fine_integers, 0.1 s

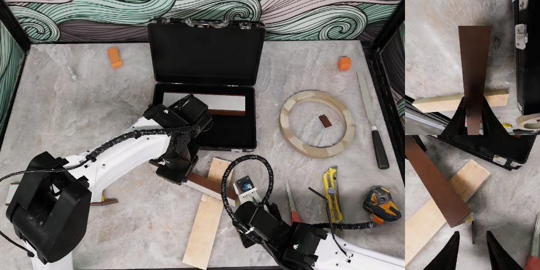R 188 -99 43, 54 25 -81, 44 -90 1, 44. L 278 52 65, -4 -10 -99, 90 -44 1, 22. Camera -1 7 840, 45 0 -89, 0 -100 0
18774,-9854,4267,-27928,-6474,-9202,4377,27772,5215,6459,26080,16232,-1382,2196

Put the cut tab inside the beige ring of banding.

18325,-9976,2583,-27833,-6936,-8891,4383,27793,5399,6161,26171,16314,-1266,0
